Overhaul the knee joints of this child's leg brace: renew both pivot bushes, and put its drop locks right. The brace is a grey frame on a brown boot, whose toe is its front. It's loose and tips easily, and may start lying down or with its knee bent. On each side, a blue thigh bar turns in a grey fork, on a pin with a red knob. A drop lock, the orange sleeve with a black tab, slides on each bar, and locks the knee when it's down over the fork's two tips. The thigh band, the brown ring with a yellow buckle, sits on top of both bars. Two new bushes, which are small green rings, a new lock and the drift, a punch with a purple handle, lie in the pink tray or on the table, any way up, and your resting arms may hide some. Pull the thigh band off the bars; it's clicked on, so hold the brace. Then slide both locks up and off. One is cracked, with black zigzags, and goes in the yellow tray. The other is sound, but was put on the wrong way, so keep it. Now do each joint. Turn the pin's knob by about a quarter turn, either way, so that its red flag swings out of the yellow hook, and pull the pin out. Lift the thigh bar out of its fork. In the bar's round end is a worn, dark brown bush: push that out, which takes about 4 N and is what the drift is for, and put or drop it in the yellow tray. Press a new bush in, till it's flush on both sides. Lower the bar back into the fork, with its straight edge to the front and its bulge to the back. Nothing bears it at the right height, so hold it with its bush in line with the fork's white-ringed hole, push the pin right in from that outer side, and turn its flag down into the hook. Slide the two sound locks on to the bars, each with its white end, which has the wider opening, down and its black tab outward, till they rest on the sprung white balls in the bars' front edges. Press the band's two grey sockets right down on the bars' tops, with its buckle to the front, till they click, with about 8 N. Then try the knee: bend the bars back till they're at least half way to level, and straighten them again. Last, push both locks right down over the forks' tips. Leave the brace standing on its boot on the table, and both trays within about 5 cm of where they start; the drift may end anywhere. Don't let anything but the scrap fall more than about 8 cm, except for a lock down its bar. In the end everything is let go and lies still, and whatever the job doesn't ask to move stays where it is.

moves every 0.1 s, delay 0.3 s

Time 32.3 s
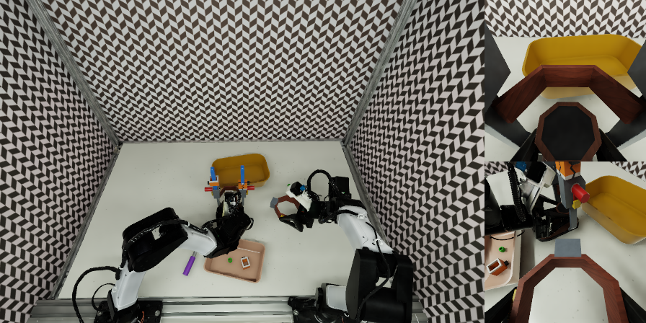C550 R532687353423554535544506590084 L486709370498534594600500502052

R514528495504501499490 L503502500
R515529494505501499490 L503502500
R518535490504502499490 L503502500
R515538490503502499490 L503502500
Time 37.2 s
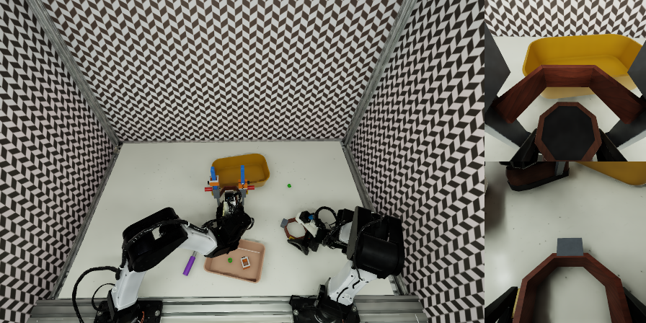C550 R544719348427553543552501586092 L485710370496535594600502503057

R483457507500489508500 L510486491502503495500
R481466504500489508500 L510486490502503495500
R476466507502488510500 L509483488503502495500
R472465510502487512500 L508479488503501494500
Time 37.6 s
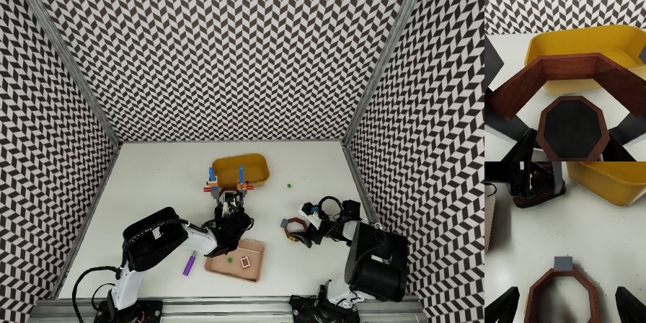C550 R545707351427553543550500586092 L485711370495537593600505503063

R468460517504485513500 L508476487503501494500
R476467514504489511500 L508476489504501494500
R475470513503490512500 L509472487504501493500
R472470514502490512500 L511469485505501491500
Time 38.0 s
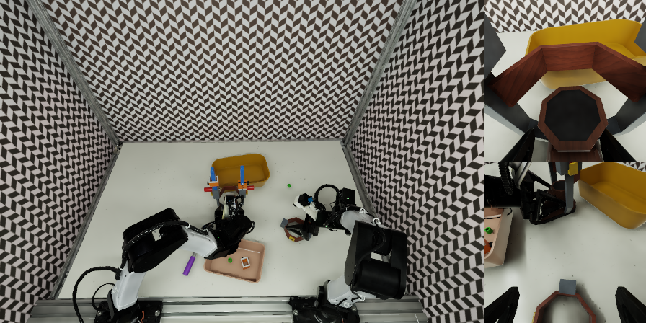C550 R538699353420549533540503592092 L485712367495538592600507502063

R466466520503488513500 L512466481505502491500
R473470518503491511500 L512467485505501490500
R472471517503491512460 L513465485505501489500
R469471518503490512460 L512464483505501489500
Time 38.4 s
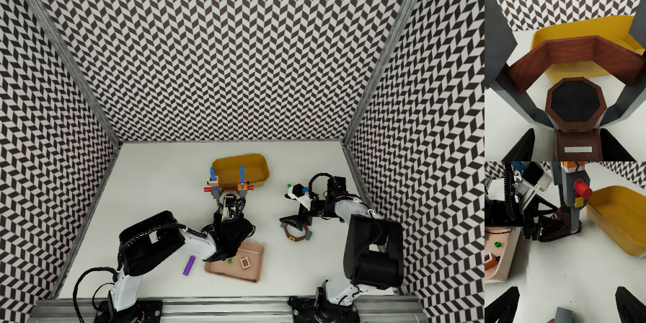C550 R530692358414544525530504595092 L484712363494539592599510502063

R462468522504488513470 L513463480505501489500
R471472518505490511491 L512466484505501489500
R471473517505490512500 L511467485505500489500
R468473517505489513500 L510469485505500490500
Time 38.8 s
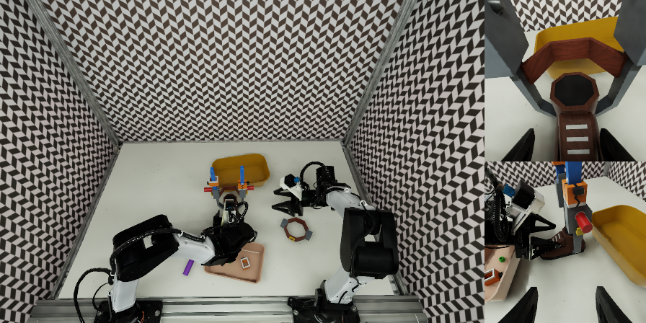C550 R521686362409538517521506598052 L484709359494539592599511502063

R468474516505489512500 L510469485505501490500
R467475513505488512500 L510473494504501489500
R470476511505488512500 L508479504503500489500
R479480508505491511500 L509483509502500489500
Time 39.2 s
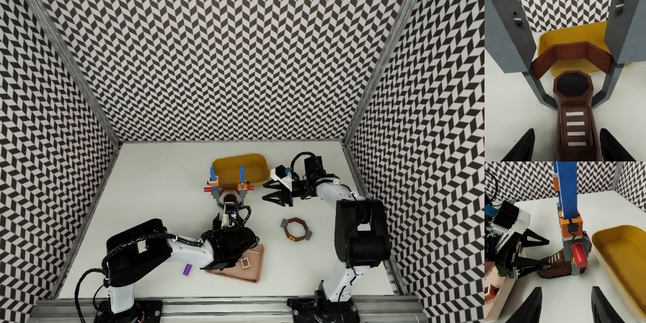C550 R512682367406531509512506599046 L485706354494538592599511502063

R487484504505493509500 L510486512502500489500
R494486502504496507500 L513488513501502489500
R496488502504496506500 L517490513501503489500
R497489502504497506500 L520492514500504489500
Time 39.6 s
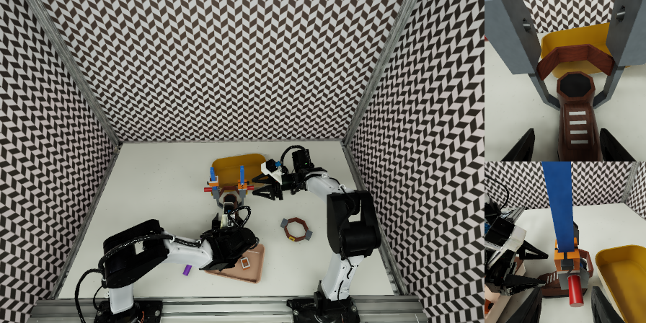C550 R504679370403525502503506600046 L483705355493538592599510504063

R497489502504497505500 L522493514501504489500
R497490502504497504500 L523492514501505489500
R498493501503498503500 L523491514501505489500
R498497500 L522494516500505490500
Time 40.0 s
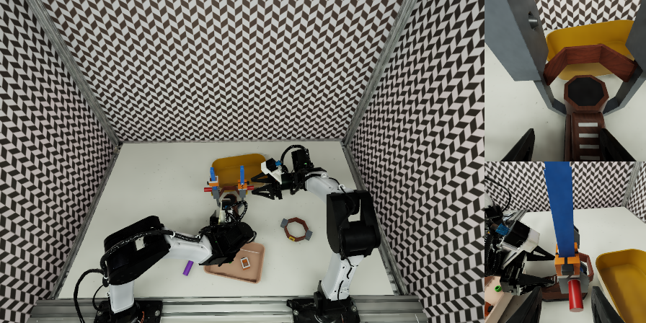C550 R504677370403523501502505600046 L481706358491540591599510506063

L520497518499505490500
L518500517499505491500
R500503499 L517502517498505493500
R501503499 L516504516498505494500
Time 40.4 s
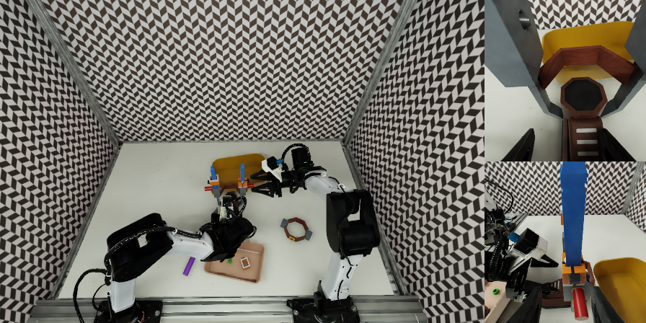C550 R503675370402519499500502600046 L482707362492541591600507506063

R501503499 L515506516497505495500
R501503499 L513508515497505496500
R501503499 L512511514496506497500
R501502499 L509508510497505498500
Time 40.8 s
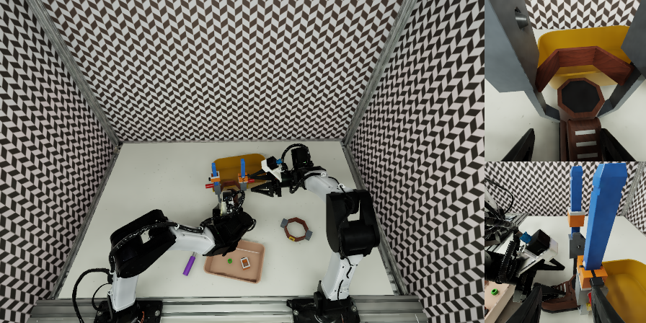C550 R503674370402519499499501600046 L484707366493541591600503506063

L508501506499504497500
L510494503501503496500
L512491502502503496500
L512491502502503496500
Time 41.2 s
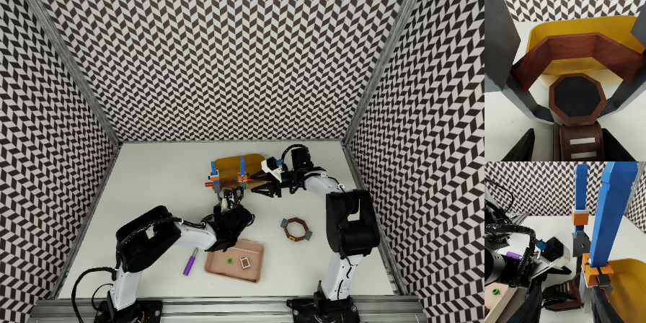C550 R503675370402519499499501600046 L484711370495546589600503504063

L512491502502503496500
L511491502502503496500
L512488495502503496500
L513486487502503495500
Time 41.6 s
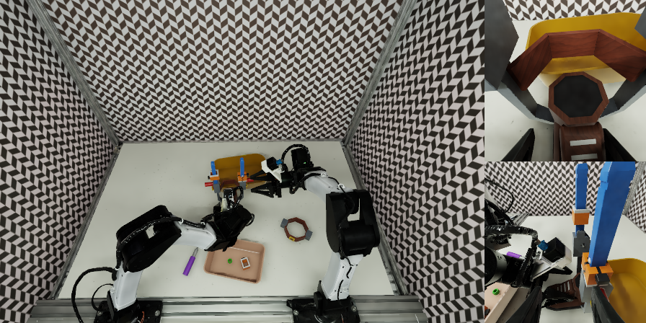C550 R503675370402519499499502600046 L484712370495546589600504504063

L511481477502502495500
L509476468502501495500
L502470462502500495500
L496465460503499495500
